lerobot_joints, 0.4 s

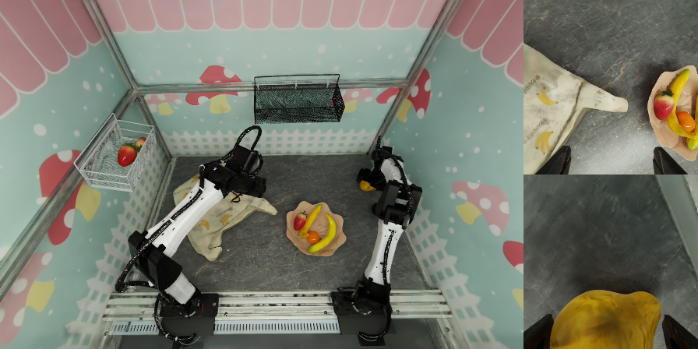R joints -20 142 123 -57 0 9, 507 -487 31, 23 -9 -97, -48 -88 -3, 88. L joints -35 93 97 -59 0 -15, 335 69 266, 46 -32 -83, -37 -92 14, 66. Camera -128 43 903, 63 0 -77, -1 -100 -1
{"right_j1.pos": -20.0, "right_j2.pos": 142.2, "right_j3.pos": 123.4, "right_j4.pos": -56.8, "right_j5.pos": -0.4, "right_j6.pos": 8.6, "right_grip.pos": 94, "left_j1.pos": -35.3, "left_j2.pos": 92.9, "left_j3.pos": 97.0, "left_j4.pos": -59.3, "left_j5.pos": 0.0, "left_j6.pos": -14.9, "left_grip.pos": 71}

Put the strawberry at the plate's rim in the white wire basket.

{"right_j1.pos": -20.1, "right_j2.pos": 138.9, "right_j3.pos": 130.0, "right_j4.pos": -65.6, "right_j5.pos": -1.3, "right_j6.pos": 5.7, "right_grip.pos": 95, "left_j1.pos": -43.9, "left_j2.pos": 101.0, "left_j3.pos": 98.9, "left_j4.pos": -57.6, "left_j5.pos": -4.2, "left_j6.pos": -24.2, "left_grip.pos": 72}
